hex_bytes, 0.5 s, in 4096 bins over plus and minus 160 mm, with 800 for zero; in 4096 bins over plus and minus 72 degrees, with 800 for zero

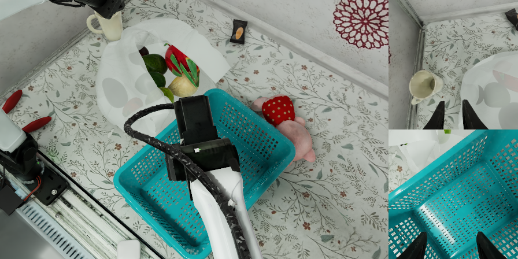R -4 638 281, -11 90 42, 98 3 18, 62. L -198 595 693, 29 76 58, 78 17 -61, 24. Camera 795, 0 88 48, 100 0 0

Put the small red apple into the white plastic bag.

8688307D37F48388095317F17E78048037FC7F8BD1
